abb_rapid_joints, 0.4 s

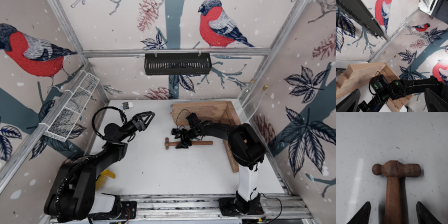R joints 26 118 74 -26 -39 -57, 338 -16 30, -4 69 -72, 100 2 -4, 65. L joints -8 84 37 68 48 -60, 354 123 301, 51 -83 22, -68 -23 69, 94. Camera -51 48 798, 64 -1 -77, -3 -100 -1
T_ROB_R: MoveAbsJ [26.3,117.9,73.7,-25.6,-38.9,-56.7], vmax, fine, tool0;
T_ROB_R: g_MoveTo 65.2;
T_ROB_L: MoveAbsJ [-7.7,84.1,36.5,68.2,48.1,-60.2], vmax, fine, tool0;
T_ROB_L: g_MoveTo 94.2;

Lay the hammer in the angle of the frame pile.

T_ROB_R: MoveAbsJ [26.3,119.9,72.6,-21.7,-38.5,-57.4], vmax, fine, tool0;
T_ROB_R: g_MoveTo 54.7;
T_ROB_L: g_MoveTo 94.4;
